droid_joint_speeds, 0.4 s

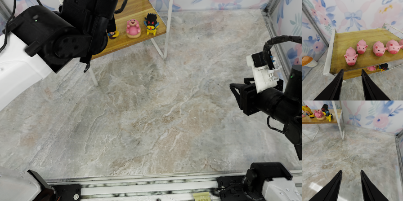R joints -1 38 37 -35 -17 -12, 249 -262 192, 77 27 -57, 33 -94 0, 41. L joints -43 90 96 -43 -49 -27, 386 122 347, 89 19 -41, 19 -98 -4, 45. Camera -41 -4 701, 45 -2 -89, -5 -100 0

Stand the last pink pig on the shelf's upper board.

[0.00, 0.00, 0.00, 0.00, 0.00, 0.00, 0.55, -0.18, -0.13, -0.10, 0.01, -0.07, -0.05, 0.51]
